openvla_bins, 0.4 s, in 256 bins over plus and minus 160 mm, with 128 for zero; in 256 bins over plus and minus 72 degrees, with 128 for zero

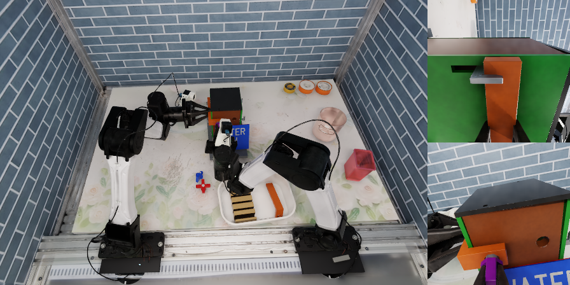R 18 -51 875, -7 -82 57, 99 4 17, 8. L -25 -114 919, 100 -7 2, -2 -57 -82, 23. Camera 836, -2 -57 -82

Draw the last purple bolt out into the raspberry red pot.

129 129 128 134 196 80 1 128 128 128 128 128 128 0
